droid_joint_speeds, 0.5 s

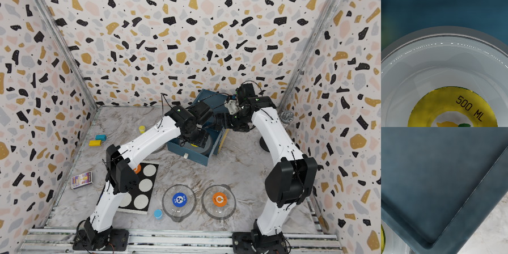R joints 11 102 102 -67 -18 6, 396 -179 226, 33 37 -87, 21 -93 -31, 93. L joints -50 128 134 -75 -11 -23, 361 -52 188, 39 -14 -91, -39 -92 -2, 74. Camera -139 -43 866, 64 1 -77, 2 -100 0

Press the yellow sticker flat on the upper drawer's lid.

[0.00, 0.00, 0.00, 0.00, 0.00, 0.00, 0.00, 0.02, 0.16, 0.51, -0.32, 0.01, 0.02, 0.26]
